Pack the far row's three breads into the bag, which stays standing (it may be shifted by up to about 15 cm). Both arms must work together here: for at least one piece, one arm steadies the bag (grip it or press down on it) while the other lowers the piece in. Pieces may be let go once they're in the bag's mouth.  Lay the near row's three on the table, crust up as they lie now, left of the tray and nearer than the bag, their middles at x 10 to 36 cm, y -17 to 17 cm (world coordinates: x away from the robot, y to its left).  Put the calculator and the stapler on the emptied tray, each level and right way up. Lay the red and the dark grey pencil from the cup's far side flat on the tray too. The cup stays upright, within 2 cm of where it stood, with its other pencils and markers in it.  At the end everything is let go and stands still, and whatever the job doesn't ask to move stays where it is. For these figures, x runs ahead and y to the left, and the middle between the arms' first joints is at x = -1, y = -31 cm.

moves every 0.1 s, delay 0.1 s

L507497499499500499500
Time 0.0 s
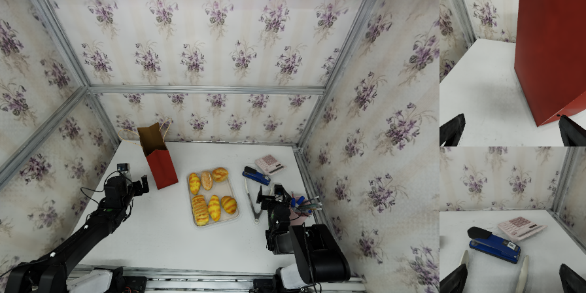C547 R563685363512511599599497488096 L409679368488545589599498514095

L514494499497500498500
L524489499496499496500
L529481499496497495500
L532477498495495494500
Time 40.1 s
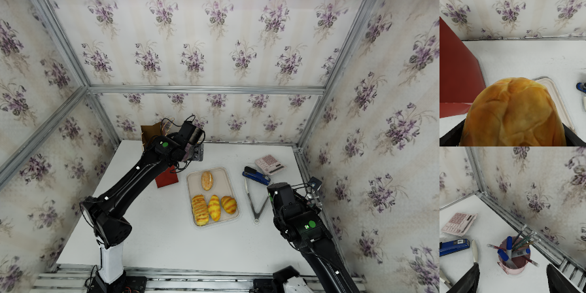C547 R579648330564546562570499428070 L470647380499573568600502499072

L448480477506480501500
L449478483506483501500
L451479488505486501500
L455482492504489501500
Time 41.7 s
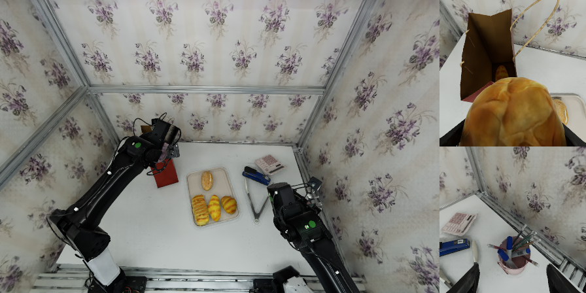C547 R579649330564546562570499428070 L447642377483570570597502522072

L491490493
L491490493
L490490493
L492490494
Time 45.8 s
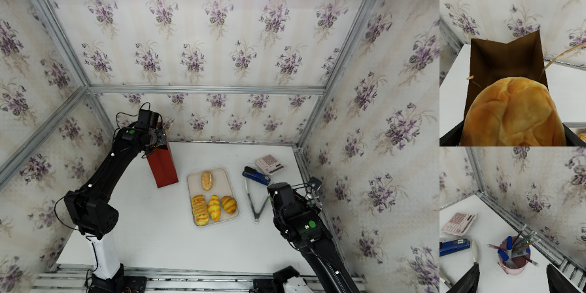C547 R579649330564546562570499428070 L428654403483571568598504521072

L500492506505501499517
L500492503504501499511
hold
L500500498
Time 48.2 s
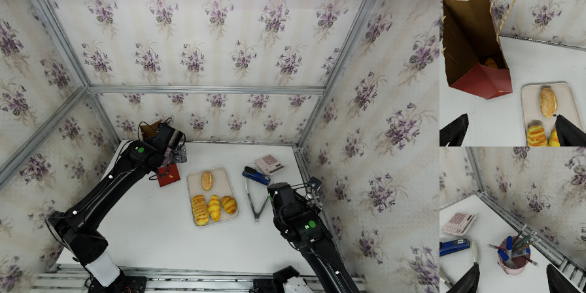C547 R579649330564546562570499428070 L454645373491572568599498515088

L523524500497498502500
L524524501496499502495
L524524503497499502495
L530529504496499501494
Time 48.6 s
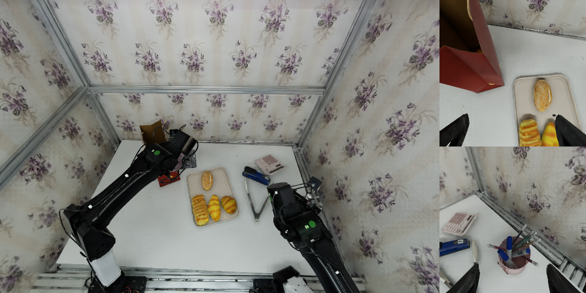C547 R579649330564546562570499428070 L463653372492576564599499514085

L524521504
L525520505498500500500
L524520508498500499500
L529526510496501499500
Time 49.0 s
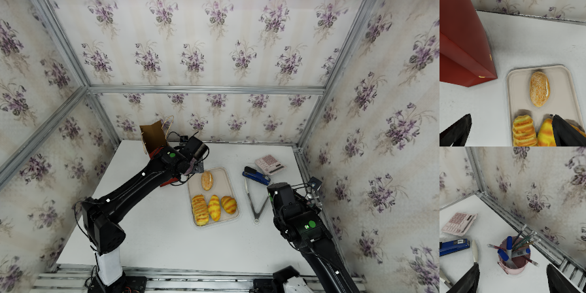C547 R579649330564546562570499428070 L470663372491580560599502513081

L524522508497501499500
L523526508496501499500
L524527508496501499500
L527532511495502499500
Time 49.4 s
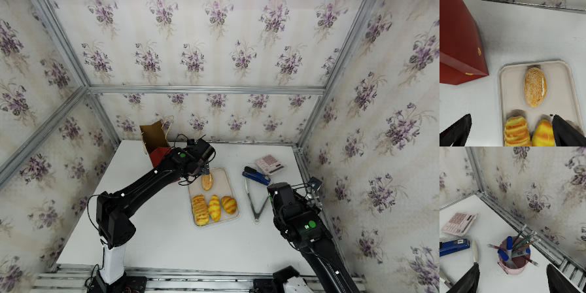C547 R579649330564546562570499428070 L475671374491583555599502513081

L523526509496502500500
L522528508496502500500
L522528509497502499500
L524532512497502499500
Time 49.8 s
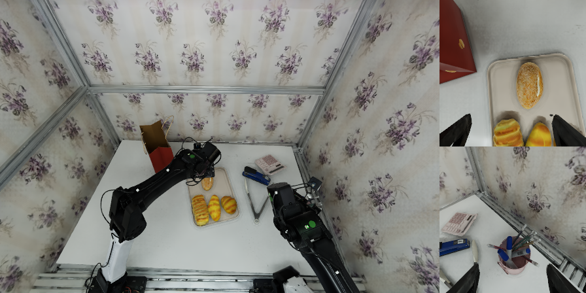C547 R579649330564546562570499428070 L481682377492586550599502511081

L520526509497501499500
L517526509
L513521509499501500500
L512519511
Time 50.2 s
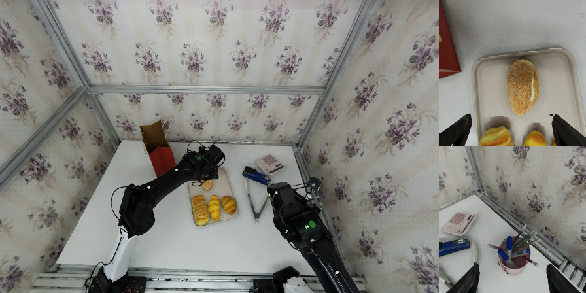C547 R579649330564546562570499428070 L485691380493588546599502510081

L511520511499501500500
L510517508
L508513507
L505510507
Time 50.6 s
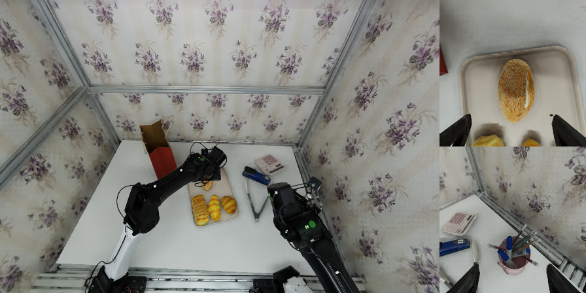C547 R579649330564546562570499428070 L487697381494589545600502510081

L504509508
L503511508
L502513508
L501514508
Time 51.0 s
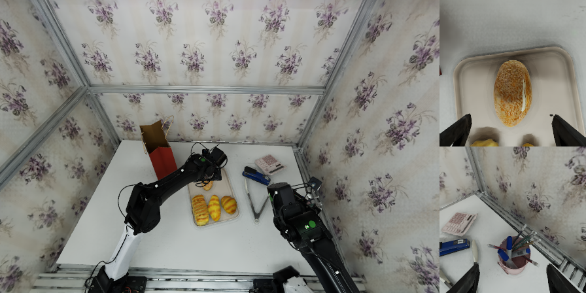C547 R579649330564546562570499428070 L488698382495589545600500510081

L500512507
L500510506
L500508504
L500508503500501503500
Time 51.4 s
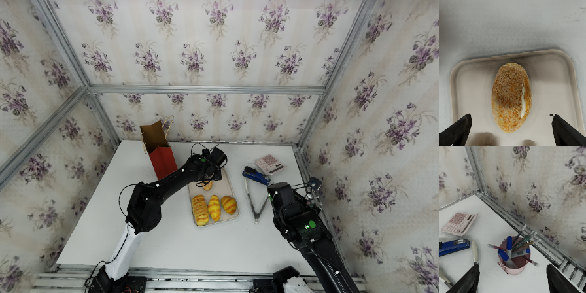C547 R579649330564546562570499428070 L488699384496589546599500510081

L500508502500501503500
L500507502500501503500
L500506502
L500503501
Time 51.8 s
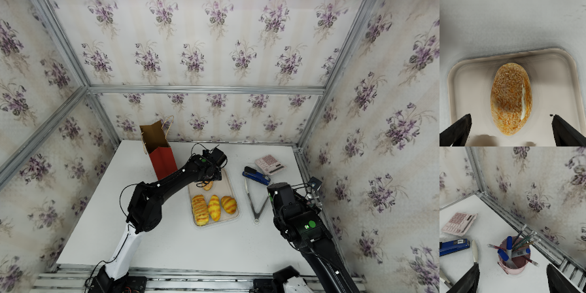C547 R579649330564546562570499428070 L489701384495589545600501509081

hold
L499496501
L500495501
L500497500
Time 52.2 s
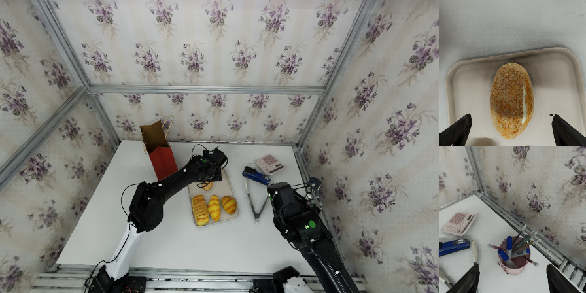C547 R579649330564546562570499428070 L488702384494589545600502509081

L500497499
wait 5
L499509502498502500500
L499519505496504500500
L500526507496505499500
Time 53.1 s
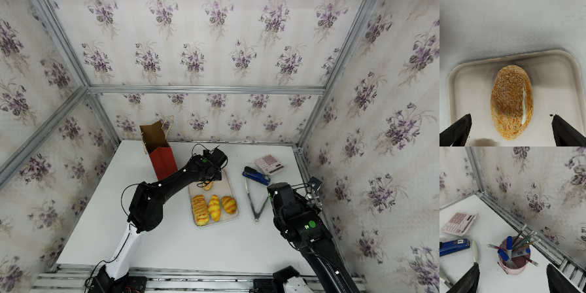C547 R579649330564546562570499428070 L488701385494588546600502509081

L500533511495505499500
L499537513495504499500
L500536514496503499500
L502529513498502498500
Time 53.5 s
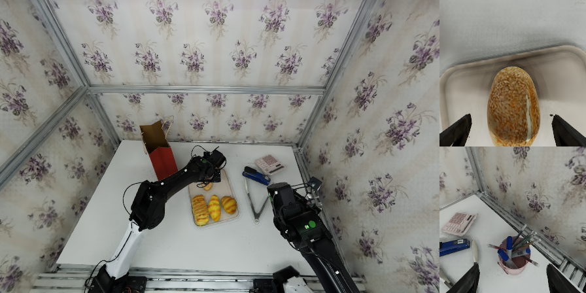C547 R579649330564546562570499428070 L487711387494590542600505505081

L504521513500501497500
L505512511501501496500
L504507509501501496500
L503506507500501497495
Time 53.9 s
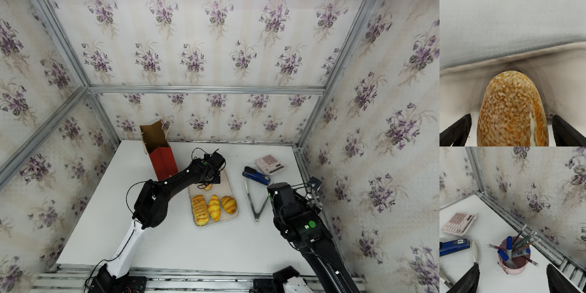C547 R579649330564546562570499428070 L487714389494590542600505504081

L502507506500500497495
L501507505499500498490
L501507505499500498490
L501507504499500498490
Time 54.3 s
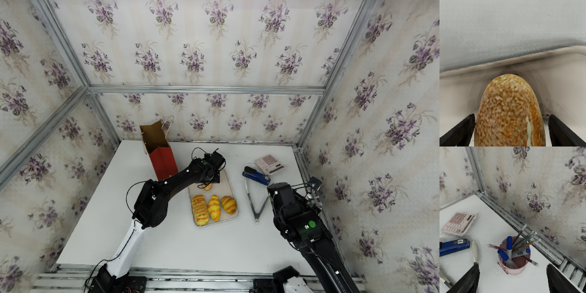C547 R579649330564546562570499428070 L488715389495590543600503504071

L501504503500500498490
L502487502500500499490
L502472501500501499490
L501453500502500500490
